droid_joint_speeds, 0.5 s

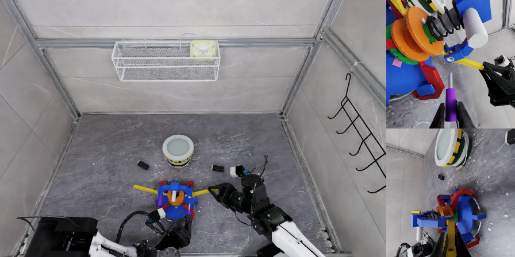R joints 25 45 21 -6 -24 59, 222 -129 143, 54 70 -48, -5 -54 -84, 11. L joints -91 97 27 43 -58 -86, 138 -37 96, 84 -48 -25, -3 -50 87, 12. Camera -120 -51 885, 65 -1 -76, -2 -100 0

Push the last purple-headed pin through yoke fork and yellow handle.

[0.08, 0.04, -0.01, 0.07, 0.07, 0.05, 1.00, 0.00, 0.00, 0.00, 0.00, 0.00, 0.00, 1.00]
